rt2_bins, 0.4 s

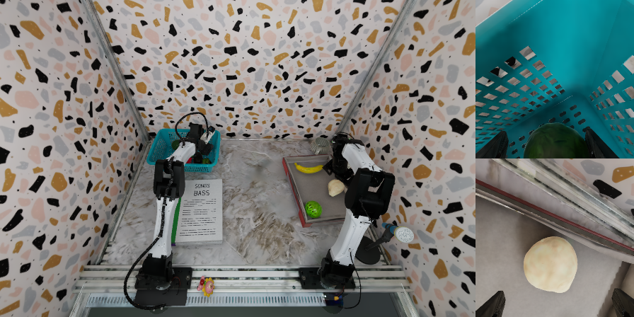R 390 -448 100, -1 -35 -94, -86 -47 19, 97. L 652 214 49, 68 -17 -72, -49 -83 -26, 70. Camera -136 54 862, 65 -2 -76, 0 -100 2

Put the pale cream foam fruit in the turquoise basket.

0 126 124 108 140 107 107 18 118 130 157 127 125 128 82
